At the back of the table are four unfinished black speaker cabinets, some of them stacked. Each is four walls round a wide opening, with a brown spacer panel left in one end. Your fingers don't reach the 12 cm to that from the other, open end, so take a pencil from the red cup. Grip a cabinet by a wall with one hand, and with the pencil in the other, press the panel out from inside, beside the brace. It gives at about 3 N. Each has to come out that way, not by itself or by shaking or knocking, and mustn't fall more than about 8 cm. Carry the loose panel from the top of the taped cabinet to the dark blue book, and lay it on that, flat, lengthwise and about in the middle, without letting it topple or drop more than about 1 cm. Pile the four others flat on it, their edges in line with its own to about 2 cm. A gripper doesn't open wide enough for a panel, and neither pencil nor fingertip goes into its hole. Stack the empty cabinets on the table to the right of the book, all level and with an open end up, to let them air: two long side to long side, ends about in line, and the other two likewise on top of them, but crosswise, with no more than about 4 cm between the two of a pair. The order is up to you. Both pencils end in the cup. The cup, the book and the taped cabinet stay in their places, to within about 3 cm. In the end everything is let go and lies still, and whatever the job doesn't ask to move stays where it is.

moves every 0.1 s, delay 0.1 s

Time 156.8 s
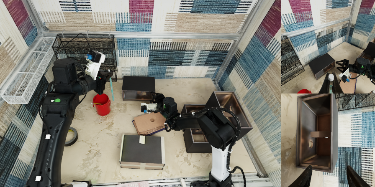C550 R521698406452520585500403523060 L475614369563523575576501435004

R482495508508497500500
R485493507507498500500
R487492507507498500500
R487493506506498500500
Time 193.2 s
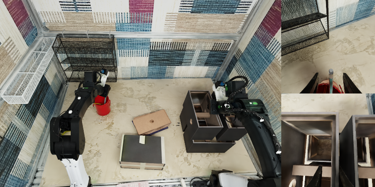C550 R591661364496580560600503504026 L456684412525562574593505464039

R504482473490500498500 L498495490
R504484471489500498500 L496491484
R504482468493500498500 L494482478
R504479465498501498500 L493471472
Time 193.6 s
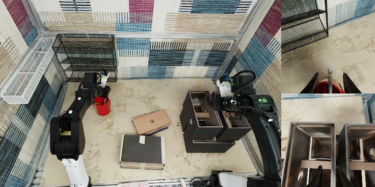C550 R591651362495578562600503504026 L456687410525565572593504464039

R504473461504501498500 L491458466
R504465458510501498500 L489452461
R505474465507501498500 L489460464
R504489474 L493471469
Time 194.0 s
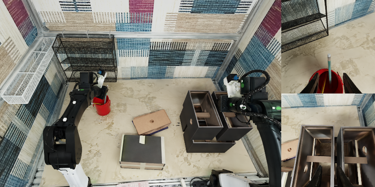C550 R592638354495568574600503504026 L453673401524562575593507465039

R503505484495501497500 L497483475
R503512488492501497500 L498490478497502499500
R503512488492501498500 L498490480
R504511487492501498500 L498486482
